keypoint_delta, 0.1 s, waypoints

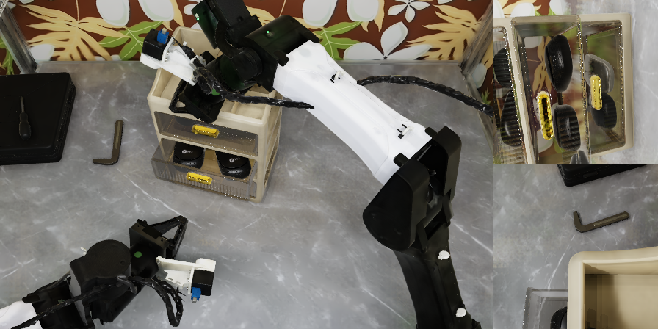R -115 529 489, -68 71 19, 28 1 96, 9. L -112 654 337, 50 26 83, -15 97 -21, 0. Camera 779, 0 82 57, 100 0 0

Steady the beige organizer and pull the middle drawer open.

R501502500503502504500502495 L501493501502495500501495499
